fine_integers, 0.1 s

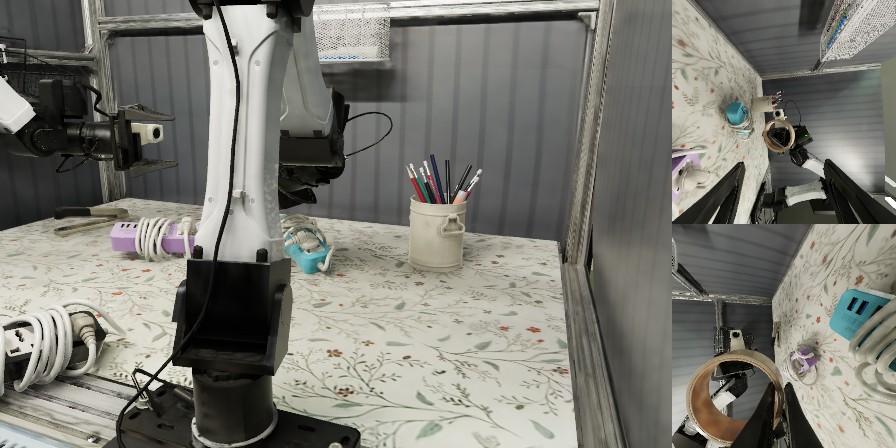R 422 -94 142, 45 83 -32, -6 -33 -94, 8. L 434 101 203, 39 -92 -4, -5 -6 100, 77. Camera -300 -512 298, 90 35 -26, 36 -93 0
42202,-9356,14225,-18761,3763,-4102,776,43412,10096,20288,15972,2645,3625,7748

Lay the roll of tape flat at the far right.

40748,-13862,13522,-20386,3888,-4176,0,42824,12213,18827,17235,1913,4734,7834
